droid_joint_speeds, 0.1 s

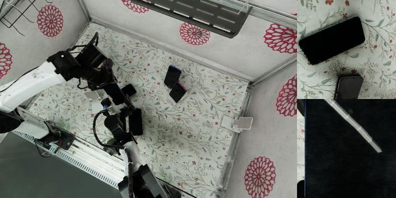R joints 57 102 43 36 22 -13, 300 60 129, 78 53 -33, 62 -70 35, 92. L joints -24 100 91 -64 9 -67, 341 122 189, 22 -26 -94, 61 -71 34, 71. Camera 161 -170 853, 27 13 -95, 43 -90 0

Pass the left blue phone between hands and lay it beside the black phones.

[0.00, 0.02, 0.00, 0.01, 0.02, -0.03, 0.00, 0.00, 0.00, 0.00, 0.00, 0.00, 0.00, 0.40]
